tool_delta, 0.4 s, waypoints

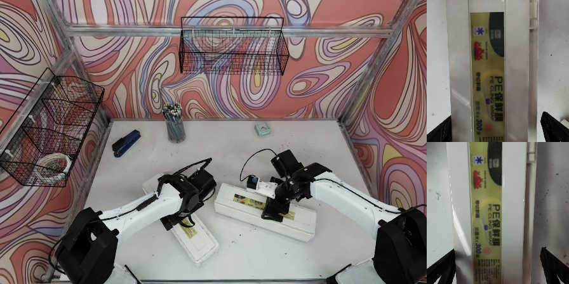R 182 785 375, -33 94 11, 33 1 94, 94. L -120 791 353, -25 93 28, 78 2 63, 93. Camera 880, 0 77 64, 100 0 0

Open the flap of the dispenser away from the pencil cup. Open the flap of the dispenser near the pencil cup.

R508513480494502499501 L509516473490499497501
